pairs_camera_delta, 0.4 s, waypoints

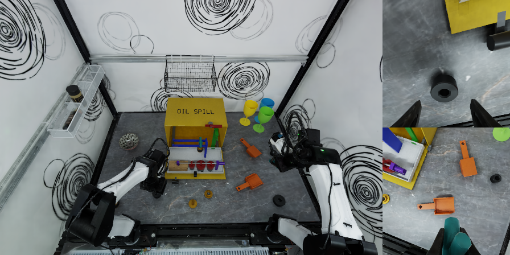R 364 147 754, -18 23 96, 93 -27 24, 21. L -171 300 844, 2 65 76, 97 17 -17, 63. Camera 901, 1 -64 -77

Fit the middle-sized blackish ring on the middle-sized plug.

R: position x=+0 y=+0 z=+0 rotation rx=+0.1 ry=+0.0 rz=+0.0 grip=-12 | L: position x=-3 y=+2 z=-6 rotation rx=+1.0 ry=-1.5 rz=+0.5 grip=+1
